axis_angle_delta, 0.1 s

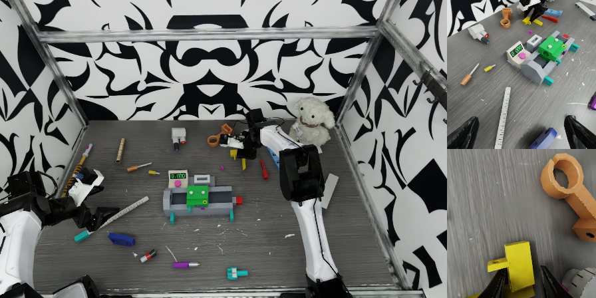R 556 -119 20, 33 37 -87, 95 -13 30, 37. L 247 281 190, 55 -61 -57, -74 -67 0, 90. Camera -130 -47 861, 64 -1 -77, -1 -100 0

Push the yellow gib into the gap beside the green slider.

right position: -0.3 -0.1 0.2; rotation: -0.32 0.95 0.05 0.8; gripper: 4.4
